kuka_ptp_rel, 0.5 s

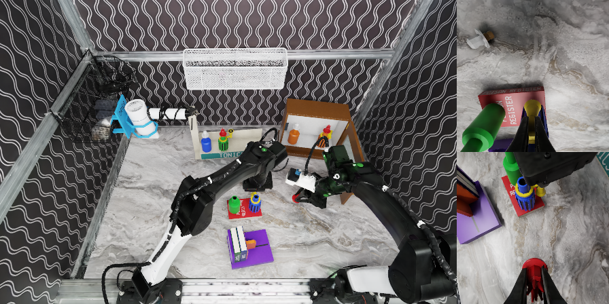R joints 8 79 62 -58 -29 -60, 265 -184 155, 16 51 -84, 95 -30 -1, 16. L joints -49 134 126 -77 -6 -49, 328 -42 99, 14 1 -99, 1 -100 -1, 8. Camera -122 51 888, 62 1 -78, 0 -100 -1

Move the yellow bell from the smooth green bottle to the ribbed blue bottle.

R: GRIP(0.0)
L: PTP_REL {A1 0.04, A2 0.04, A3 0.10, A4 -0.04, A5 0.00, A6 0.04}
L: GRIP(0.0)
